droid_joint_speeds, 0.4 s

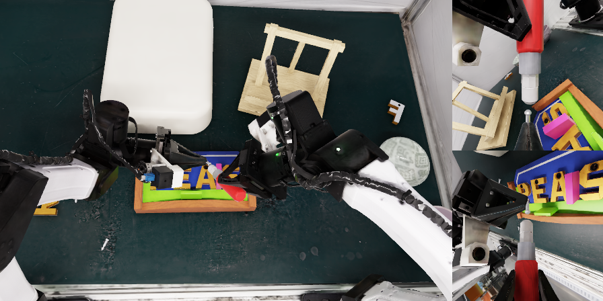R joints 33 78 62 -46 -35 56, 216 -53 187, 2 68 -73, -24 -71 -66, 22. L joints -26 107 41 42 66 64, 278 -1 126, -6 -98 -17, -73 16 -67, 3. Camera -5 5 860, 38 -7 -92, -3 -100 7

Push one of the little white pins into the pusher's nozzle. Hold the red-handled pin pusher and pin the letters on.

[0.00, 0.00, 0.01, 0.00, 0.00, 0.01, 1.00, -0.02, -0.06, -0.05, 0.00, -0.02, -0.02, 1.00]
